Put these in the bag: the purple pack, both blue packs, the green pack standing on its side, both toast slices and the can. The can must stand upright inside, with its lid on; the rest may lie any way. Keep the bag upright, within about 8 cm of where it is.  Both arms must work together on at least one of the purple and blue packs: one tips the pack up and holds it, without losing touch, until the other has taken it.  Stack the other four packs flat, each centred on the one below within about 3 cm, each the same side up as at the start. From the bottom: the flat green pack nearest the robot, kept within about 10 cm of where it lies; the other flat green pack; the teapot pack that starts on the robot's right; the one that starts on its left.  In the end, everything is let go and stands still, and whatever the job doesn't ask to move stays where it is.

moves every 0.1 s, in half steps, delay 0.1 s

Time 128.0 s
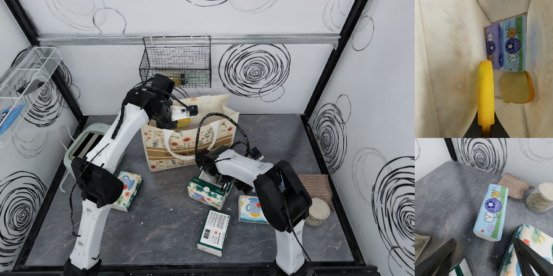C550 R545689369572557539548499412084 L468664409514586549516546413008

L460600497477490529500
L466584494478492524500
L469576491478492515500
L474572490475492509500
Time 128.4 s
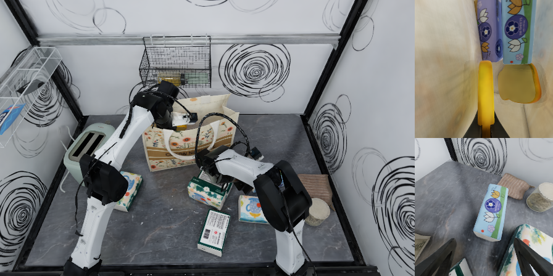C550 R545689369572557539548499412084 L466673410506590544515543411008

L476564488476494505500
L477562486477494503500
L476558488477494501500
L476558488477494501500
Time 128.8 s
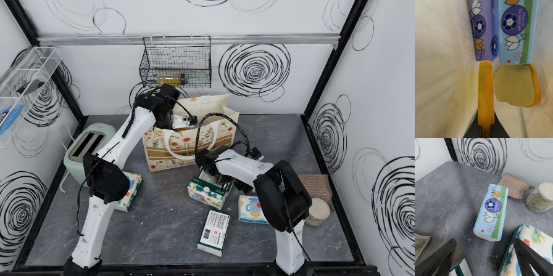C550 R545689369572557539548499412084 L465677409505592540517539409008

L478558487478494499500
L478562487475496500500
L481558485477496501500
L482548488481498504500
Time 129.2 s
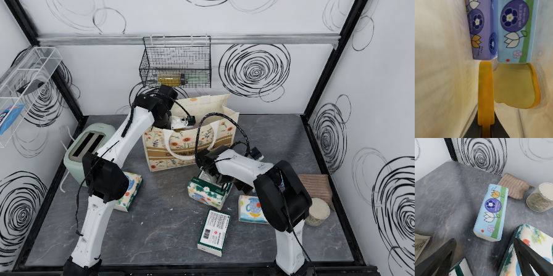C550 R545689369572557539548499412084 L464679409506593536520534408008

L484540488485498505500
L484540488485498505500
L484538490485498505500
L484538490485498505500
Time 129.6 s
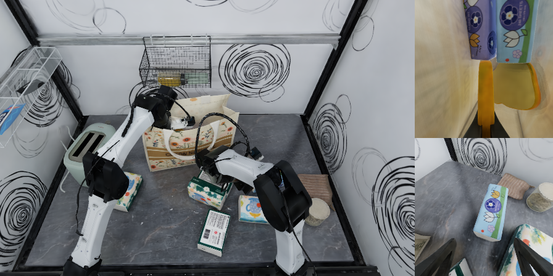C550 R545689369572557539548499412084 L463680408507593535521533408008

L486534490486500505500
L489520493491500504500
L495504495
hold
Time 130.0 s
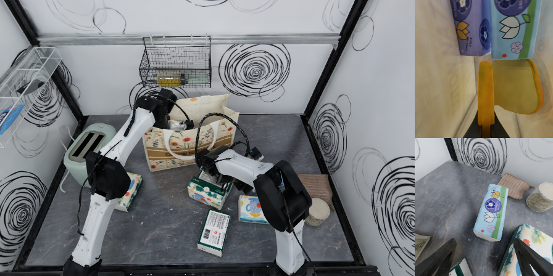C550 R545689369572557539548499412084 L461685407504596529521527406008

L502496500
L502496500
L501496502
hold
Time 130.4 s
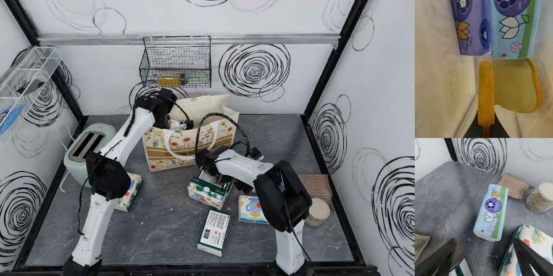C550 R545689369572557539548499412084 L461685407504596529521527406008

hold
L502498500502500500523
L502500500502500500523
L500500500502500500514
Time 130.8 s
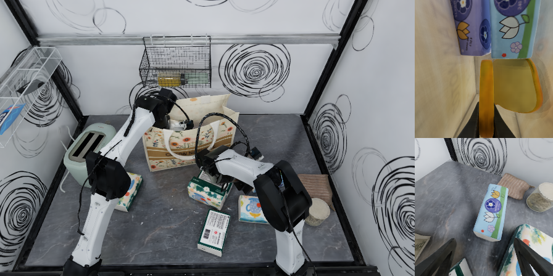C550 R545689369572557539548499412084 L461685407504596529521527406023

hold
L502494500
L501486502
R516520500500506500510 L509462506515506506500
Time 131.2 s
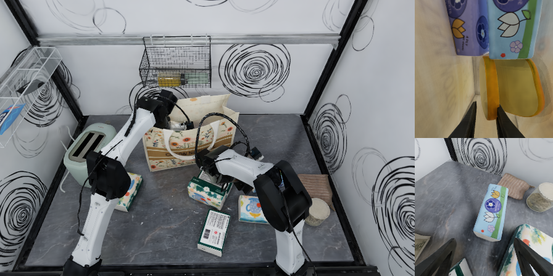C550 R545689369572557539548499412084 L461687407504596528521526406029

R531538499500514500510 L514438510524512512500
R536550502500512500506 L521412507530514505500
R537554509500510502500 L530390503531516497500
R526546510 L528388503531514491500
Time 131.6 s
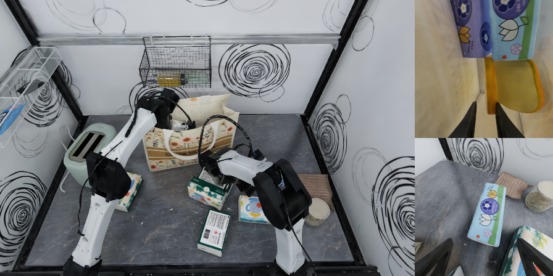C550 R549693368574557536545498410093 L463682408503594534516533407029

R524546518 L530392503526514477500
R526552521 L538400503519514463500
R521544515 L544404496516518461500
R511528513 L544402490515520462500
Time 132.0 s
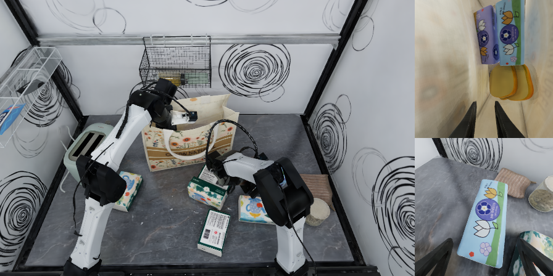C550 R554699370574558534542499409093 L468667408515588544513543411029

R500514510 L535400490518518467500
R499510506502498500495 L527392480524510477500
R499508504500498498495 L523388471528502486500
R501508502499498498490 L523390462530498495500
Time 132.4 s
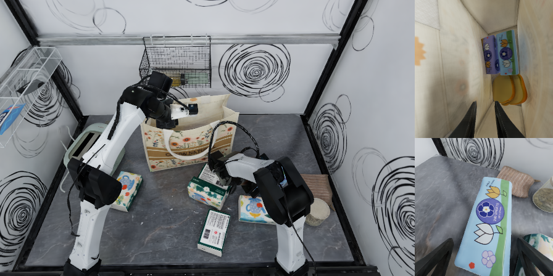C550 R555701371573558535543500410091 L472656406528583549513547413029

R504506501499500498490 L523416473525496498500
R502504499499500498490 L518424477525494500500
R502502499500500498490 L504428484524490502500
R502500499500500498490 L500420484528488505500
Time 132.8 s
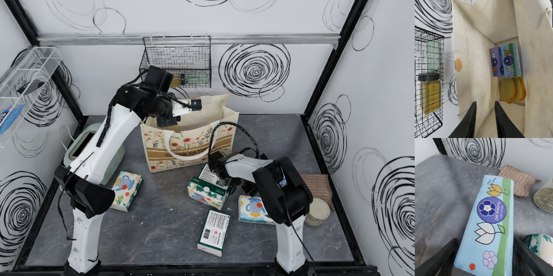C550 R555702371573558535543500410077 L476642400530576558512558419029

R502500500500500500490 L495424486526490502500
R502498500500500500490 L499418487527494498500
R500498500500500498490 L496420491526496496500
R500498500500500500490 L496426493523496497500
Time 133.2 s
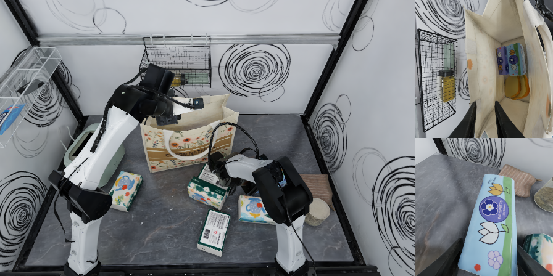C550 R555702371573558535543500410062 L476634397527570566512565425030

R500498500500500500490 L497434495523498499500
R502498500500500500490 L499440494521500499500
R500498500500500500490 L499448494517500498500
R500498500500500500490 L499452496515500497500
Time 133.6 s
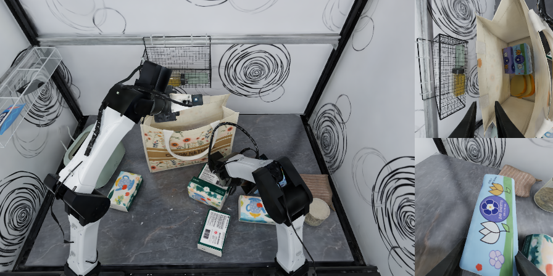C550 R555702371573558535543500410052 L476628396526566571512571430030

R500498500500500500495 L501454496515500497500
R500498500500500500495 L501454494515500497500
R500498500500500500495 L501456494515500497500
R500498500500500500505 L501456494515500497500
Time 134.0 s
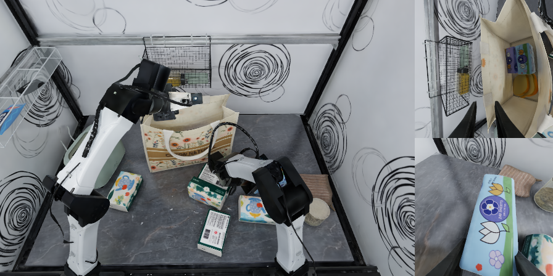C550 R555702371573558535543500410052 L476625396526564573511573432030

L501458496514500495500
L500464498512500495500
L502470500509500496500
L502472500509500496500
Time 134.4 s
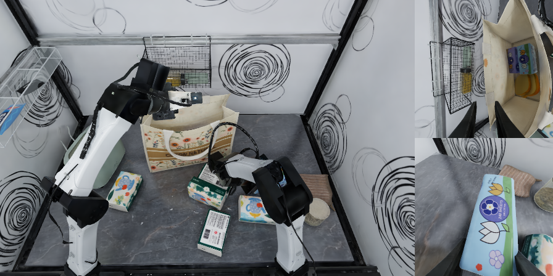C550 R555702371573558535543499410052 L476624395526562574511574434030

L502474500509500496500
L502482500507500497500
L502486500
L500492498
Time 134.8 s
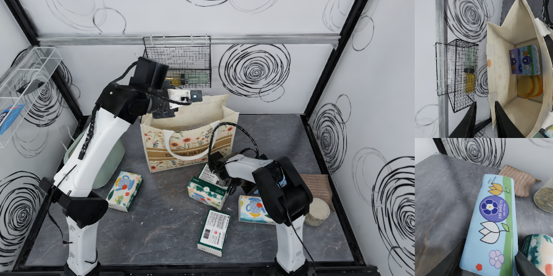C550 R555702371574558535543499410052 L476621395527559576512576436030

hold
hold
hold
L502506500
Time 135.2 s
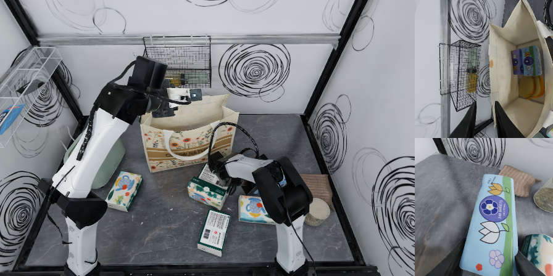C550 R555702371574558535543499410052 L476619395527558577512577438030

L501508502
L501508502
L501508502
L501506502
L501504502
hold
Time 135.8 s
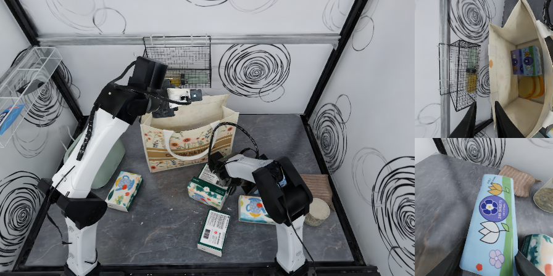C550 R555702371574558535543499410052 L476620395527558577512577437030

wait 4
L500504500
L500506502
L500508502
L500508502
L483510477492486492512
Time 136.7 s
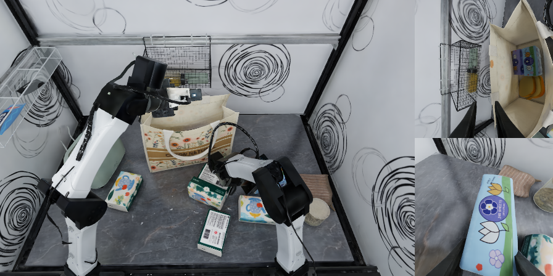C550 R555702371574558535543499410052 L476619395527558577512577438030

L464514454487472485512
L447520436483464477519
L439502428490462473513
L442490439497464470507
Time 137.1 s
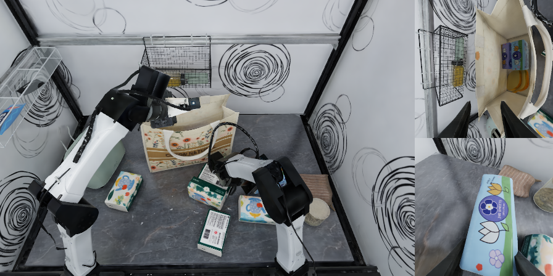C550 R555702371574558535543499410052 L472628389520566572519569431050

L446504450496464472512
L450522457493464476512
L449540457491464477506
L462522470494472480500
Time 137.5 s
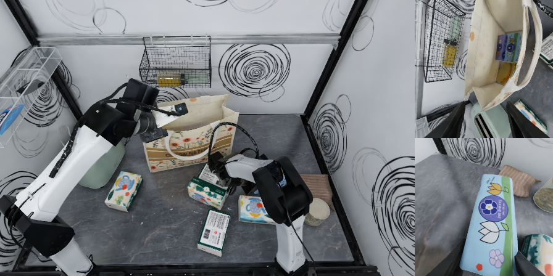C550 R555702371574558535543499410052 L463632380514569571536563431064

R500482498 L459518474496472481512
R501464496 L457522475499470479512
R501448494 L444544466494468482507
R502452492 L451530474496472483500
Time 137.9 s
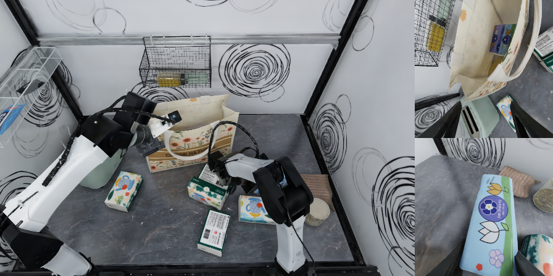C550 R555700371573558535543500410051 L458640374510573567547556432076

R503440488 L451526480498470483512
R504430484 L451534480498468481512
R504414482 L445552473494466482506
R506426483 L454536479497472485500
